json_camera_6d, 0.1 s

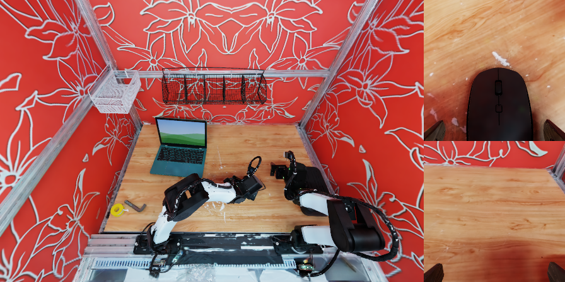R 372 123 911, 5 -42 91, 100 -2 -7, 96. L 175 233 909, 30 1 95, 87 41 -28, 96. Camera 870, 0 -65 -76
{"right": {"position": [0.372, 0.123, 0.911], "rotation": [-0.045, -0.910, -0.413, 0.998, -0.018, -0.067], "gripper": 0.096}, "left": {"position": [0.175, 0.233, 0.909], "rotation": [0.390, -0.914, -0.111, 0.871, 0.406, -0.278], "gripper": 0.096}}

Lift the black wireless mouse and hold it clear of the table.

{"right": {"position": [0.372, 0.123, 0.911], "rotation": [-0.045, -0.909, -0.413, 0.998, -0.018, -0.068], "gripper": 0.096}, "left": {"position": [0.189, 0.223, 0.915], "rotation": [0.372, -0.920, -0.127, 0.864, 0.393, -0.314], "gripper": 0.096}}
